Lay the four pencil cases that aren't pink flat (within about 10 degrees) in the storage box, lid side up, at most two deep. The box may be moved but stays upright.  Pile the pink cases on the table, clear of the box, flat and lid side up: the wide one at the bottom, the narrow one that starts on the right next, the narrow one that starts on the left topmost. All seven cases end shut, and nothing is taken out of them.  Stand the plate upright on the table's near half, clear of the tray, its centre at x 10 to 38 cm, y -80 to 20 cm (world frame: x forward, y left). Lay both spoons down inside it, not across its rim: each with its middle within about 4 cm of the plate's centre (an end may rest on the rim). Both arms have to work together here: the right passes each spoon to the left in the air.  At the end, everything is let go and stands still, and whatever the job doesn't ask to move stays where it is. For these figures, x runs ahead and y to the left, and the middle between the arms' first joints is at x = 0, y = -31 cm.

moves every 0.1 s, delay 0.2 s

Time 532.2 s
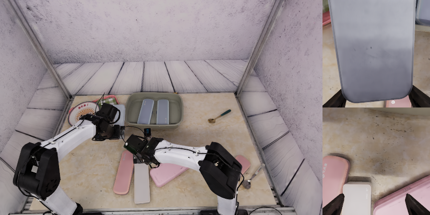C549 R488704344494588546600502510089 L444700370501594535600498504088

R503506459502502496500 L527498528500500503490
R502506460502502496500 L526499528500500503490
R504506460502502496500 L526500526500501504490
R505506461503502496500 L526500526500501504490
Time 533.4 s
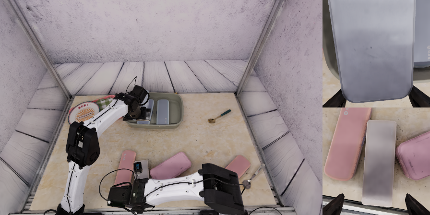C549 R480707307490589545599505514089 L473699397504593537600497496088

R507507496504501494500 L504504505499500504490
R509507500504501494500 L501504505499499504490
R509507502504501494500 L501504504499499504490
R509507503504501493500 L502503505500499504490
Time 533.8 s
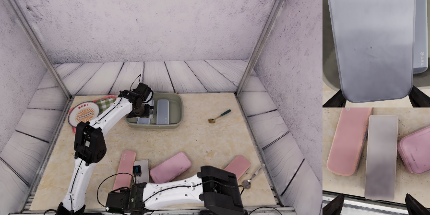C549 R479707303489589545599505513089 L477699401505593537600497495088

R509507503504501493500 L503504505500500504490
R509507503504501493500 L502504504499500504490
R508507503504500494500 L501504504500499504490
R507505502503500495500 L498505502499499504490
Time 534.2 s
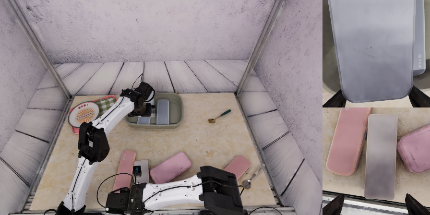C549 R480707303490589545599505512089 L479699402505593537600497494088

R505503502502500496500 L496505499499499504490
R504502501 L496504500500499504490
R502501501 L496504500500499504490
L496504501500499504490
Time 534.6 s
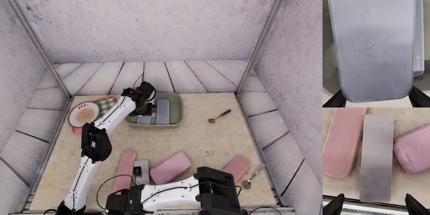C549 R481708304494588548599500512089 L480699403504593537600497494088

L496503501500499503490
L497502501
hold
hold
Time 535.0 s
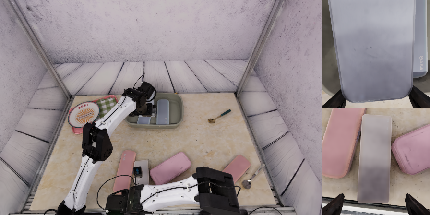C549 R482708304495588548599498512089 L479700403502593536600500495088

hold
hold
hold
R499505505500501501492 L498507498498500500490
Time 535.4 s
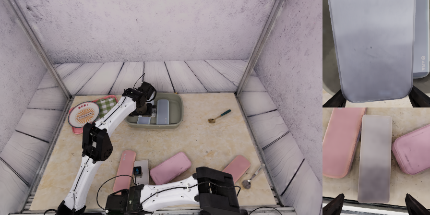C549 R482708304495588548599499512089 L479700403501593537600501495088

R499510511500502501492 L496514496495500500490
R498520517500502501495 L496525496495500500490
R498530523 L497534495494500500490
R500535518 L498538496495500499490
R499535509 L501530501
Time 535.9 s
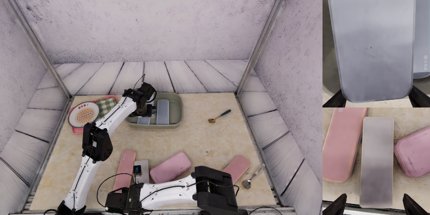C549 R480711307495587548599500510082 L478703402500594534600502495088

R500532502 L503526504501500496490
R502532500 L504522505502500496490
R502523499500499501460 L504513505502500496514
R501515500499500500460 L503505504501500496500
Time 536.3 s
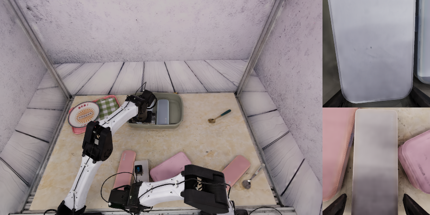C549 R481720310496587549600499510082 L477714400498595530600504495088

R500507500499500501460 L501504501
R501507500499500500460 L500504499
R501508500499500500460 L500504498
R501508500 L500504498
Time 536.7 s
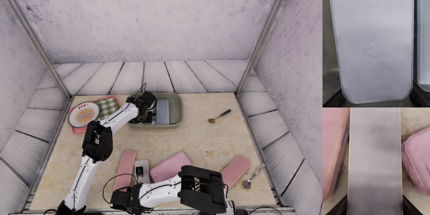C549 R481723310496587549600499510069 L478715402499594533600503495089

R501508499 L500502498
R503507499
R502492498 L499486498500500499500
R500478496 L499470498
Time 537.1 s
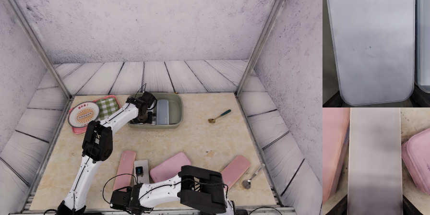C549 R481723310496587549600500510069 L478716402500594533600502495089

R501465501 L497457498502500500500
R500453506 L497445500505500500500
R504453519 L485448498508503503500
R508456530 L474450497511505507500
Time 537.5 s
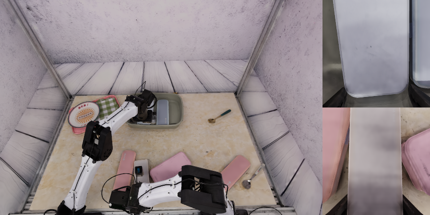C549 R481721310497587548600498510069 L479712402501595532600501495089

R512465538500501501490 L461459498513508512460
R511471539 L456469504515510515460
R508473539 L454479508516511517461
R505471539500498503490 L455483509515511519482
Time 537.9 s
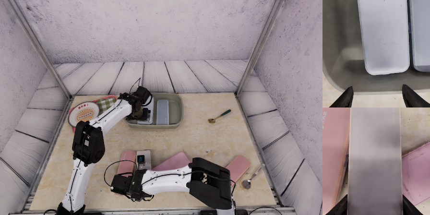C549 R484714320500588548600497506069 L471702398498593536599506491060

R502469540501498505490 L456483511515511521491
R501468541502498506490 L457480512515511522500
R501469541502498506490 L456480511514511523500
R501469541502498506490 L455481511513510524500
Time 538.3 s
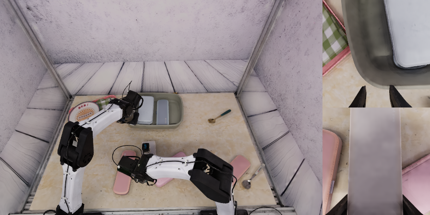C549 R489712334504588547600494504069 L457704396486589543596523482033

R500469542502498506490 L455483511511509525500
R500472542502497505490 L455486510510508526500
R501476543502497504490 L455489509507508526500
R502480542501497503490 L455490507506507527500
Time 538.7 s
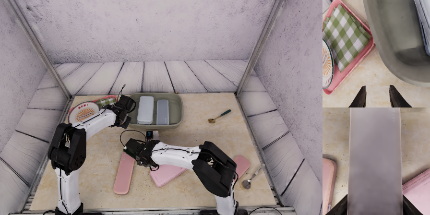C549 R492708347503588547600496501069 L443705395473583549586543474033

R502484542501498503490 L455489508504506527500
R502484542501498503490 L456490507503505528500
R502484542501498503490 L456490508501505527500
R503483543501498503490 L456493507500504528500
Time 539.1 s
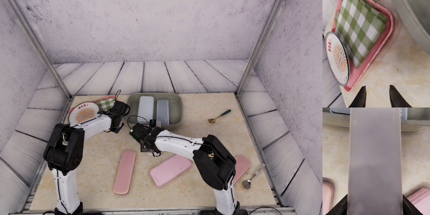C549 R495706361503588547600496500069 L430709394458576550572562467033

R504484543501498502490 L457497510499503525500
R505485542501498502490 L458502512498502522500
R505486541 L465506515498501517500
R505487540 L471510516498501513500
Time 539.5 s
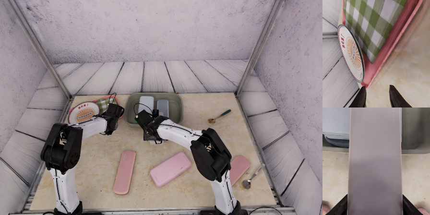C549 R497705375503588547600497498069 L417710395445566551555574463033

R505487541501498502490 L483505512499501509500
R506487541 L492499509501501506500
R506487541500499502490 L497494507502500505500
R506486538 L497494506502500504500
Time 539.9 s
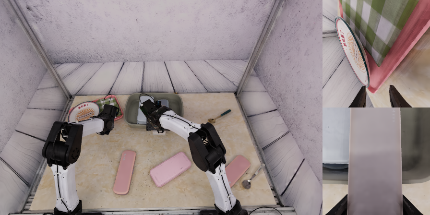C549 R500705389504588547600497497069 L409714397440563549548578459032

R503487526 L497495505502499504500
R503487519 L498495505502499504500
R501487516500498501490 L498496504502499503500
R500486519 L499497504
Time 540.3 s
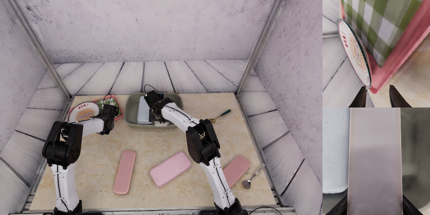C549 R503705402504588547600498496069 L409714398439562549547578459032

R502487517 L500497504
R502488511 L501498503
R501487509
R499486508
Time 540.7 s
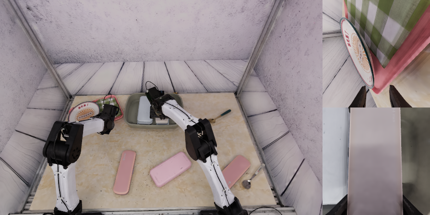C549 R504705407505588547600497496069 L408713399437560550545580461032

R498486510501499503490
R499486510501499503490
R500487511
R500487509
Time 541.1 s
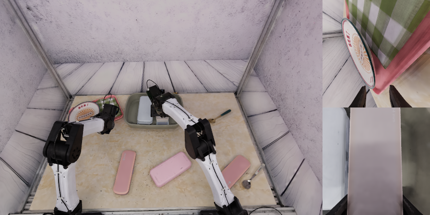C549 R505705410505588547600497496069 L408713399437560550545580461032

R499487506
R498487502
R497487501
R497486501502499502490
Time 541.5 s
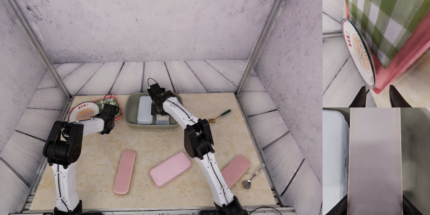C549 R505705412505589546600497496069 L408713399437560550545580461032

R497486502502499502490
R497486502502499502490
R497488502502500502490
R498492501
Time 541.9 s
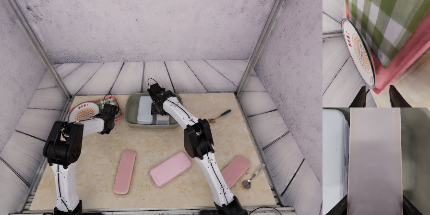C549 R505704412504589546600497496069 L408713399437560550545580461032

R500495500
R500496500
R500497500
R500497500
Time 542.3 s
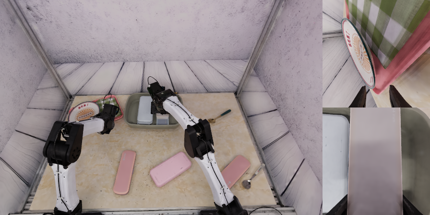C549 R505703412503588547600498497069 L408713399437560550545580461032

R500497500
R500497500
R500497500
R500497500
R500497500
R500497500
R500497500
R500497500
R500497500
R500497501
R499497501
R499498501
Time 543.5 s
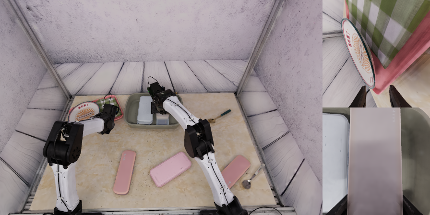C549 R505703412503588547600498497069 L408713399437560550545580461032

R499498501
R500498501 L496504503
R499498501 L491508507
R499498501 L488509511
R500498501 L485506514
R500498501 L488499513
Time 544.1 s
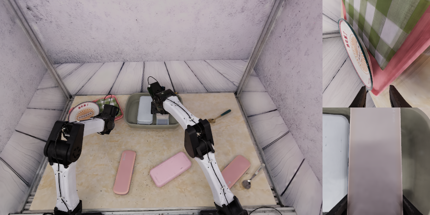C549 R505703412503588547600498496069 L407715399437561549546580460032

R500498501 L491496513
L492496512
L491497512
L492497510
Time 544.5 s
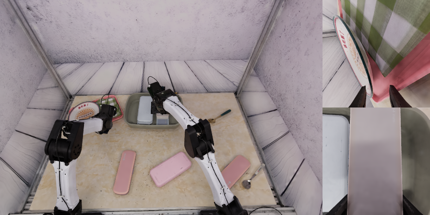C549 R505702412503588547600499496069 L404717402437561549546579460032

L492497509
L493497510
L492497511
L492497510
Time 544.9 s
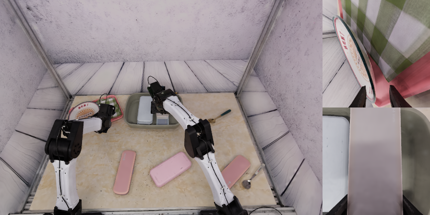C549 R505702412503588547600499496069 L402717403437561549546579460032

L493496508
L495496506
L497496506
L497496505
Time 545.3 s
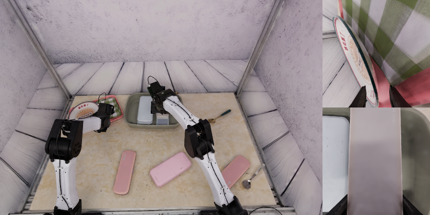C549 R505702412503588547600499496069 L401718405437561549546579460032

L497496505
L497496505
L497497504
L498497503
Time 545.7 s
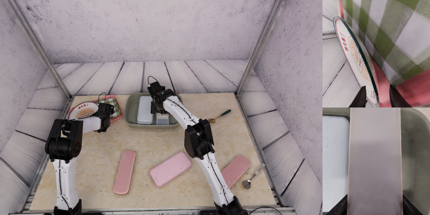C549 R505702412503588547600499496069 L401718405437561549546579460032

L499499502
hold
hold
hold
